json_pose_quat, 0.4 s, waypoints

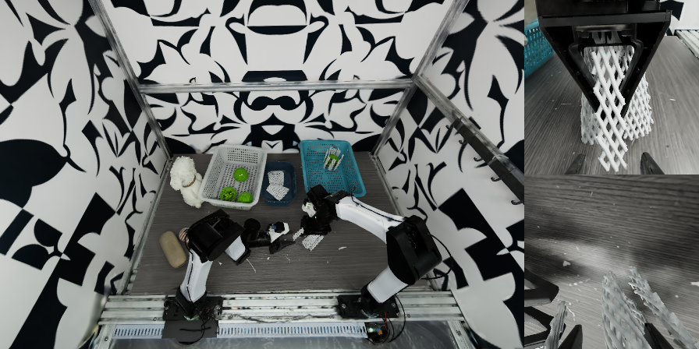R 245 -117 68, -5 31 -95, 13 -94 -31, 47. L 234 -53 58, 13 -97 -19, -99 -13 -1, 36. Camera -127 63 907, 63 0 -78, -1 -100 0
{"right": {"position": [0.245, -0.117, 0.068], "rotation": [0.157, -0.985, -0.068, 0.014], "gripper": 0.047}, "left": {"position": [0.234, -0.053, 0.058], "rotation": [0.417, 0.578, -0.510, 0.483], "gripper": 0.036}}

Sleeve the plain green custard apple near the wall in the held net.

{"right": {"gripper": 0.048}, "left": {"position": [0.236, -0.061, 0.053], "rotation": [0.421, 0.583, -0.507, 0.476]}}
